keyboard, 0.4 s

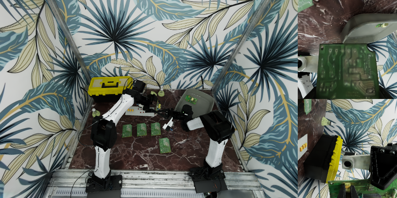R 75 717 462, -99 -2 15, -3 -96 -29, 7. L 64 668 478, 81 58 2, 19 -29 94, 72. Camera 887, 1 78 63, 100 -1 0

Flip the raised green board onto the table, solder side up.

R> d3 r1 s3 q1 z17 L> a1 s1 x41
